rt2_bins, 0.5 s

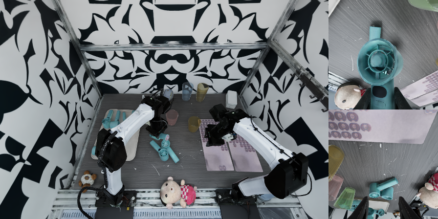R 238 -170 166, 5 26 -96, -100 -5 -7, 41. L 280 87 165, -6 -12 -99, 72 -70 4, 31. Camera -119 66 887, 62 -1 -78, -1 -100 0

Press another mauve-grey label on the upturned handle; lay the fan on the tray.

0 98 99 94 108 135 124 138 128 181 122 161 100 83 207
